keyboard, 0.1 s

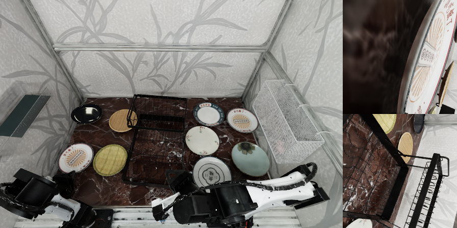R 4 586 198, -57 49 66, -32 -87 37, 37. L -491 869 308, 3 52 85, -3 -85 52, 5. Camera 887, 1 78 63, 100 -1 0

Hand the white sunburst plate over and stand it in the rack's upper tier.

R> x1 L> r12 s2 i1 x5
